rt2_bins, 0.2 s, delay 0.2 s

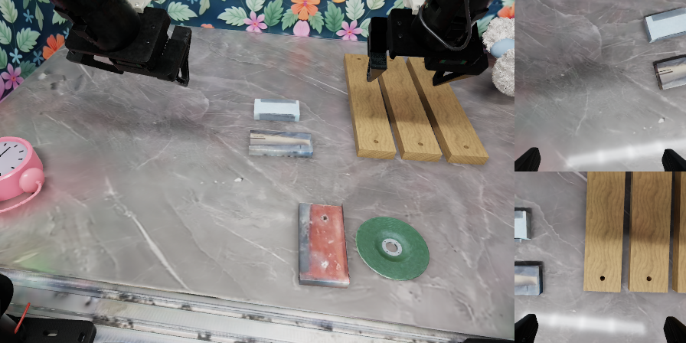R 342 -172 157, 42 0 -91, -3 -100 -1, 92. L 299 179 173, 48 -13 -87, -25 -97 0, 92. Camera -104 28 419, 69 1 -73, 4 -100 2

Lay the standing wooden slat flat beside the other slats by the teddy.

0 125 129 131 129 126 128 1 128 128 128 128 128 128 0
